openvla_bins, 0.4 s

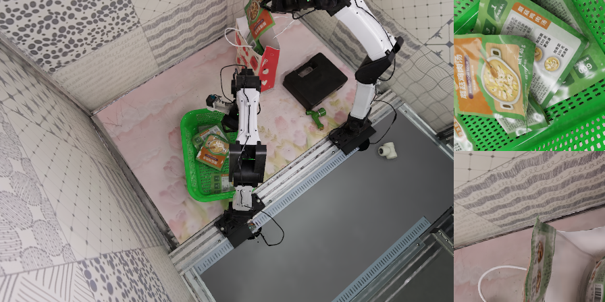R 125 -484 828, -69 -26 68, 73 -28 63, 4. L 7 -97 948, -32 38 87, 40 -78 49, 43. Camera 1033, 1 -30 -95

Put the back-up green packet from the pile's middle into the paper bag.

128 128 128 128 128 128 0 128 128 128 128 128 128 125
